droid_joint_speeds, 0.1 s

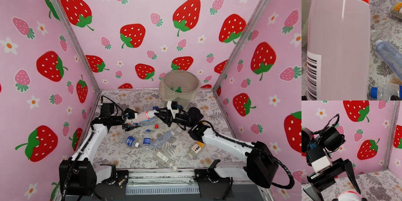R joints 41 75 45 36 -31 2, 254 26 334, 31 95 9, 95 -31 1, 24. L joints -3 71 52 -33 58 71, 274 148 228, 28 -87 -41, -92 -13 -36, 84. Camera -118 62 883, 64 0 -77, -1 -100 -1

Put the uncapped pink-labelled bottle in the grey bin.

[-0.06, 0.01, 0.26, -0.29, 0.32, 0.07, 1.00, 0.23, -0.02, 0.11, -0.45, 0.11, 0.30, 0.11]
